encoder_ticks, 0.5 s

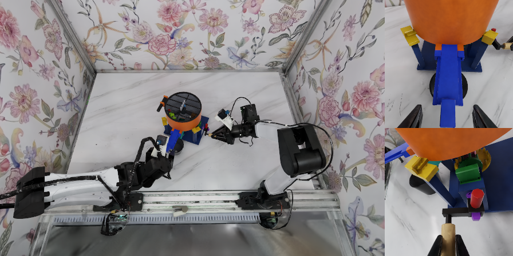R joints 11 93 41 -10 -57 -32, 275 -105 80, 8 87 -48, 87 -29 -39, 14. L joints -73 53 23 -13 -43 -33, 183 100 128, 81 -31 -50, -35 -94 2, 55. Camera -159 4 903, 50 -1 -87, -1 -100 0
2170,3112,2515,1931,1395,1680,14,1216,2650,2313,1904,1558,1674,55

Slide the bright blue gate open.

2139,3189,2540,2049,1431,1661,0,1216,2650,2313,1904,1558,1674,55
